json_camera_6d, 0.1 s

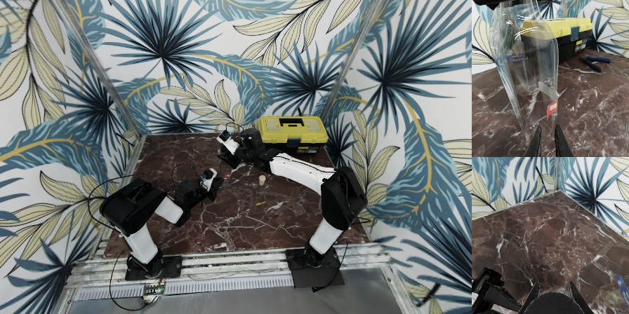R -59 -11 769, -78 -3 63, 48 -68 56, 27. L -70 105 818, 69 -44 57, 71 55 -44, 13. Camera 813, 0 -63 -78
{"right": {"position": [-0.059, -0.011, 0.769], "rotation": [-0.409, -0.730, -0.547, 0.476, -0.682, 0.555], "gripper": 0.027}, "left": {"position": [-0.070, 0.105, 0.818], "rotation": [0.120, -0.708, -0.696, 0.712, 0.549, -0.436], "gripper": 0.013}}

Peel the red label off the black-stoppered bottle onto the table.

{"right": {"position": [-0.059, -0.011, 0.769], "rotation": [-0.409, -0.730, -0.547, 0.476, -0.682, 0.555], "gripper": 0.000}, "left": {"position": [-0.062, 0.098, 0.824], "rotation": [0.119, -0.715, -0.689, 0.721, 0.539, -0.435], "gripper": 0.013}}
